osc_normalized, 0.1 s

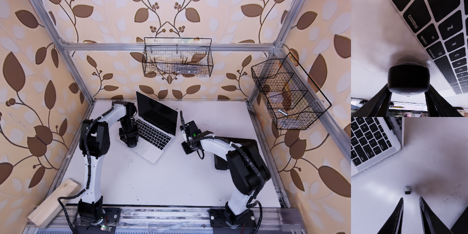R 338 -117 50, 37 19 -91, 48 -88 1, 28. L 386 214 30, -24 -6 -97, 29 -96 -2, 57. Camera -130 -58 888, 63 2 -77, 1 -100 -1

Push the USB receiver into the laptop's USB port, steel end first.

[-0.002, 0.000, 0.001, -0.002, 0.002, 0.004, 0.42, 0.002, -0.001, 0.000, 0.000, 0.000, 0.000, 0.65]
